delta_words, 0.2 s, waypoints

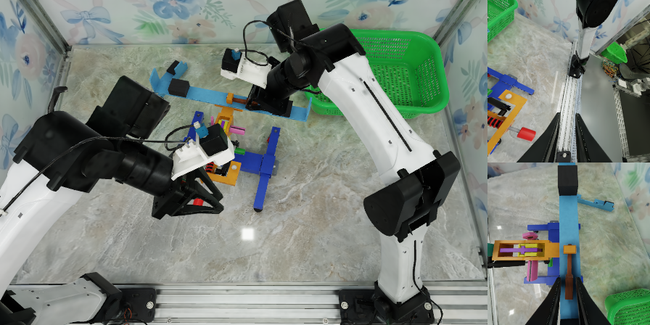R 13 608 400, -53 84 13, 25 0 97, 22. L -51 516 153, 76 62 -21, 10 -43 -90, 23. Camera 844, -1 92 39, 100 1 0

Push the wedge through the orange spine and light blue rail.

R right 2 up 3 tipaway 1 open 1 L right 0 open 1
